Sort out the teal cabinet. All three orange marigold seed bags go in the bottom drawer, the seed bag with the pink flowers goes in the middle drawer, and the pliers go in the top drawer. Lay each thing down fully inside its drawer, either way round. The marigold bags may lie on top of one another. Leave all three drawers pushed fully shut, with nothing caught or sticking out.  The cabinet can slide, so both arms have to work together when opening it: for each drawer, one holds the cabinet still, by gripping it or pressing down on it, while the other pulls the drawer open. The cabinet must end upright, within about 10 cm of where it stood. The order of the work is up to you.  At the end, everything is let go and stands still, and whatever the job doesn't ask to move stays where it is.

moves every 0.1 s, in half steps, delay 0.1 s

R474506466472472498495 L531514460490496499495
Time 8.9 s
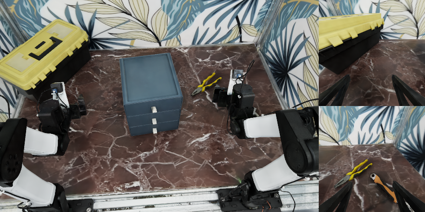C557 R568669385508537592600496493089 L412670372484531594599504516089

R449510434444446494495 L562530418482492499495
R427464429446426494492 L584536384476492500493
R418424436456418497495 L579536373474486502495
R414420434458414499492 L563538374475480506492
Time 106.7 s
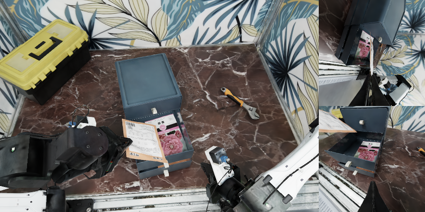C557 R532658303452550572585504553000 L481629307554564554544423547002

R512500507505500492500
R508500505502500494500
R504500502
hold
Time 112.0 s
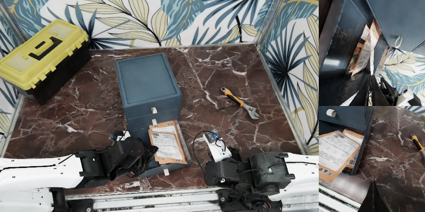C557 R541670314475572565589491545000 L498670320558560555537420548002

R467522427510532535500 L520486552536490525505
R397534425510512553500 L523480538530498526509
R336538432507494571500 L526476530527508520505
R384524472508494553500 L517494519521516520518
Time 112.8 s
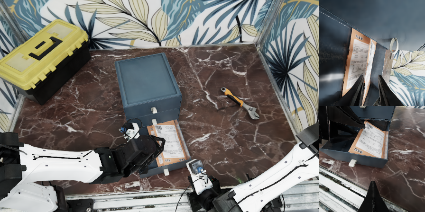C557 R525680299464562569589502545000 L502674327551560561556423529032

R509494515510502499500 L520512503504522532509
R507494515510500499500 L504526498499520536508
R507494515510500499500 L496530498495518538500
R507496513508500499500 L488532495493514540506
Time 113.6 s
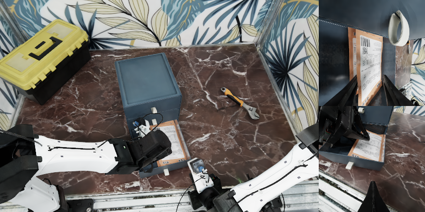C557 R526680301464559572590499545000 L503680326539576552580445522050

L474524496493502540500
L468520496493502540500
L462512495495502540500
L460506497495500538500
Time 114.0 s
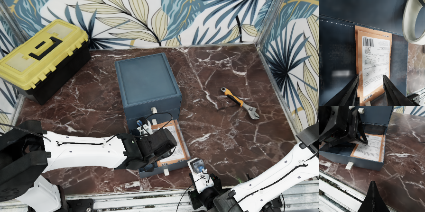C557 R526679301464559572589499545000 L501683325527584547588459524050

L460504495497500538500
L443464486499500548500
L426422475502498556500
L417396480515508549507
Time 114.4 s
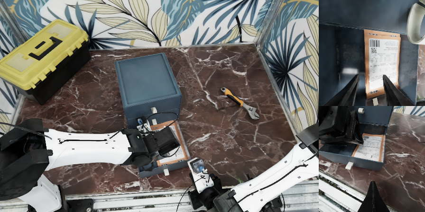C557 R526679301464559572589499545000 L497681323513589544594475524050

L407390485527518542507
L368412489535532543516
L348432489539544547512
L328456488537542545517
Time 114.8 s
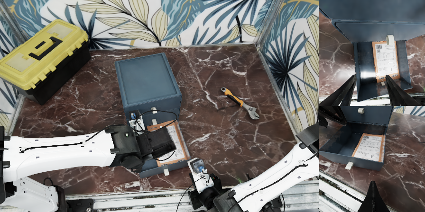C557 R526680301464559572589499545000 L485666320505585552598486513065

L328460490536538537511
L328464490532532528516
L324470490530528524511
L382478500523516518506
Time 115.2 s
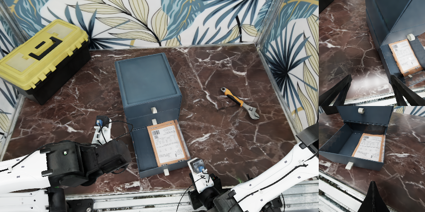C557 R526680301464559572589499545000 L459660316508576564600494494085

L441486506515508513500
L487496509507504517500
L493500508505502512500
L493496508505500508500
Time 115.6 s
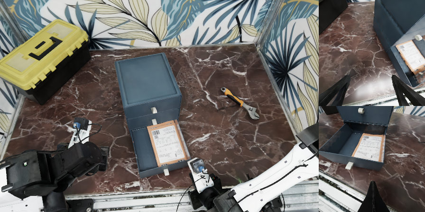C557 R526680301464559572589499545000 L449658315509572569599497490088

L493492508506500506500
L493494508506500504500
L493492508506500504500
L496494506506498504500
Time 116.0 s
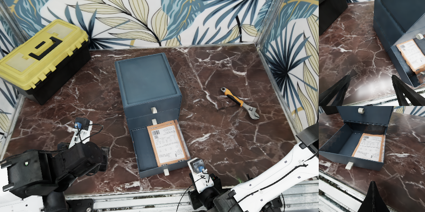C557 R526680301464559572589499545000 L449658315509572569599499489088

L496494506
L498496504
hold
hold
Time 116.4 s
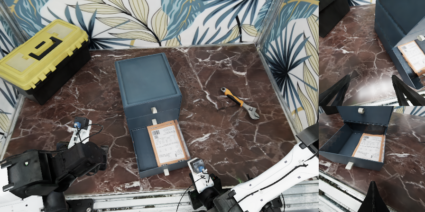C557 R526680301464559572589499545000 L448657316507571571599501490088

hold
hold
hold
hold
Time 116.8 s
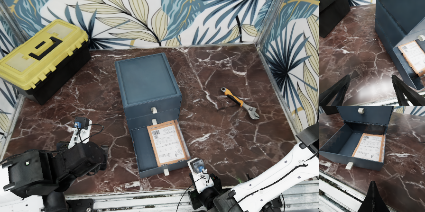C557 R526680301464559572589499545000 L448658316506571571599501490088

R462502499514498527500
R424504501530494554500
R408496520536496561500
R401474535534498561500
R407448568519494541500
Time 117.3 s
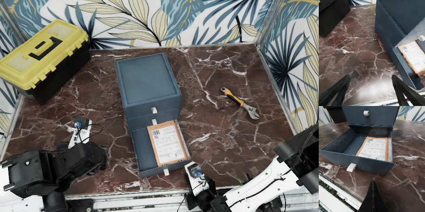C557 R520685304456546577588505547000 L448658316506571571600501490088

R417442596511486517500
R435450622510480499500
R437454622508472495500
R428454609516460499500
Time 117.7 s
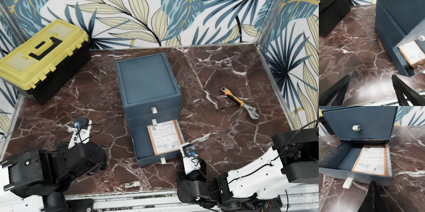C557 R516683322459542581591508542000 L448658316506571571600501490088

R423452603524454506500
R432468581522450506500
R435474562518446505500
R441480546512456505500
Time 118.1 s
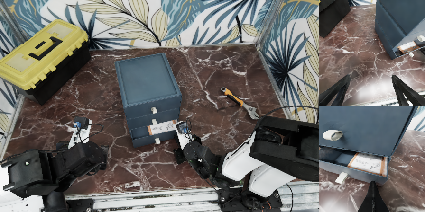C557 R514685339454544577586500551000 L448657316507570571600501490088

R449488541506470502500
R451488537504480504500
R457484541504486506500
R466484532503490508500
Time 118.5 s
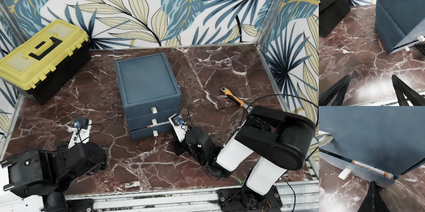C557 R510686346447545572580498560000 L448657316507570571600501490088

R473484518505492508500
R475480512505494508500
R477476512507496509500
R525502460487498487500
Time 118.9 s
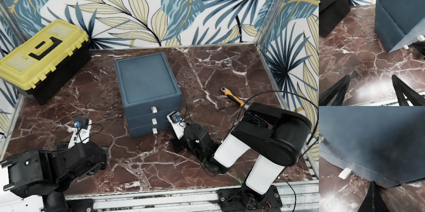C557 R509687348446547570579498562000 L448657316507570571600501490088

R573530407466498464500
R608512393466498464539
R625508399468498468539
R640516414468498472540
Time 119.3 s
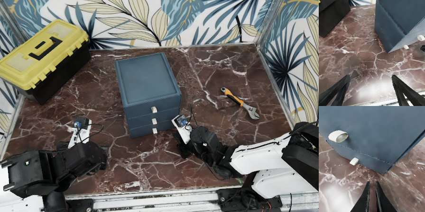C557 R517681339447553566577497564026 L448657316506570571600501490088

R642522418464496473540
R583498456485496491540
R519472489504494506524
R482482499504490506508
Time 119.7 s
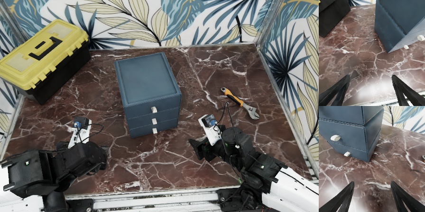C557 R534673335451553569581499559084 L448657316506571571600501490088

R478476504507492509500
R482474505507492509500
R484472505507494509500
R484474505507494509500
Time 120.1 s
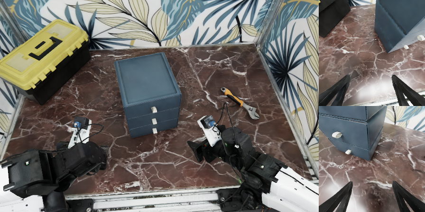C557 R534674334450554567579499561089 L448657316506571571600501490088

R484474505507496509500
R486476505505496508500
R492482503504498506500
R494488502
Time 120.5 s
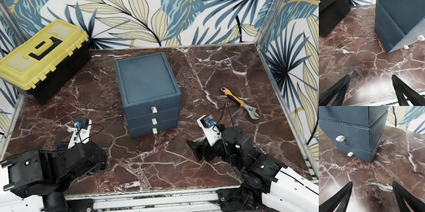C557 R532672334447551567579500562089 L448657316506571571600501490088

R496494500
hold
hold
hold
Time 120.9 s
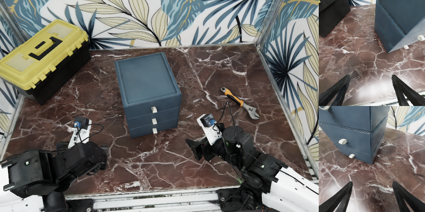C557 R532671335446550568578500562089 L448657316506571571600501490088

hold
hold
hold
hold
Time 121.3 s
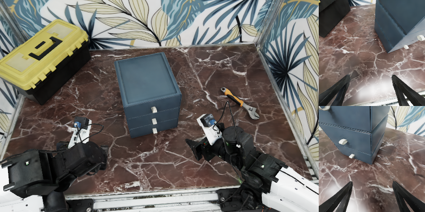C557 R532670335446550568578500562089 L448657316507571571600501490088

hold
hold
hold
hold
